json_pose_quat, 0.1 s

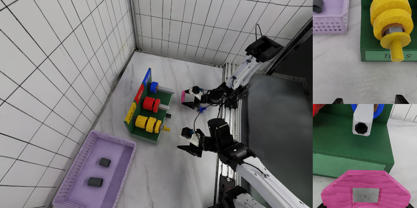R 290 -147 77, 95 0 -30, 5 -99 14, 75. L 264 139 150, 81 -2 -59, -2 -100 0, 49. Camera 317 346 798, 15 -48 -86, -96 -28 -1
{"right": {"position": [0.290, -0.147, 0.077], "rotation": [0.042, 0.804, 0.060, 0.590], "gripper": 0.075}, "left": {"position": [0.264, 0.139, 0.150], "rotation": [0.006, 0.891, -0.010, 0.454], "gripper": 0.049}}

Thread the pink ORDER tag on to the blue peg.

{"right": {"position": [0.314, -0.127, 0.117], "rotation": [0.002, 0.747, -0.003, 0.665], "gripper": 0.034}, "left": {"rotation": [0.006, 0.891, -0.011, 0.454], "gripper": 0.050}}
